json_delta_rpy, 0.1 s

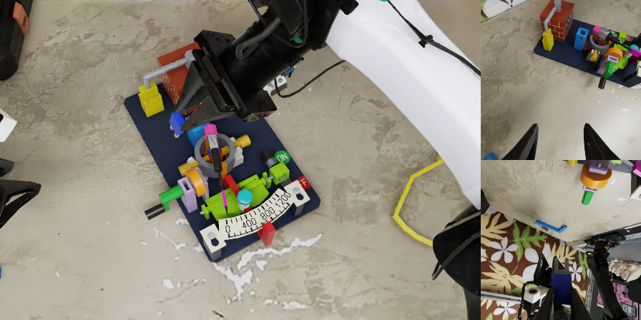R 311 61 242, -19 70 -69, -84 -47 -25, 19. L 261 268 184, 56 -47 -68, -64 -77 1, 45. Camera 11 17 709, 46 -3 -89, -3 -100 2

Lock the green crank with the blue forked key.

{"right": {"position": {"x": 0.1, "y": 1.2, "z": -14.4}, "rotation": {"roll": -1.5, "pitch": 1.2, "yaw": 0.1}, "grip": 0.01}, "left": {"grip": 0.49}}
